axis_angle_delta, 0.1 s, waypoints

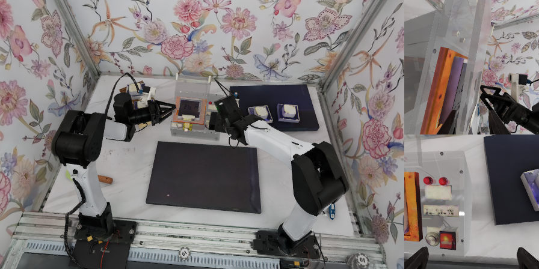R 398 -87 134, 68 8 -73, 0 -99 -11, 94. L 435 127 143, 42 -91 -9, -20 -18 96, 36. Camera -149 -29 865, 55 4 -83, 7 -100 1

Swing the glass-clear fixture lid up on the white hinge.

right position: 0.0 0.0 0.1; rotation: 0.75 -0.46 0.47 0.1
left position: -0.6 -0.5 5.4; rotation: -0.55 0.83 -0.04 5.9; gripper: 3.8
